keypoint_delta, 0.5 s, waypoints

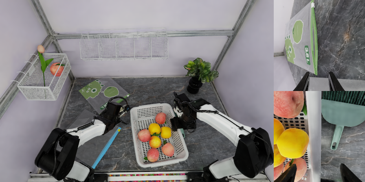R 234 766 368, -8 99 6, 99 7 16, 77. L -156 786 478, -11 69 71, 45 67 -58, 30. Camera 875, 0 77 64, 100 1 0

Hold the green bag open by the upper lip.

R431440487495500476506501503 L521547586478495503479499493
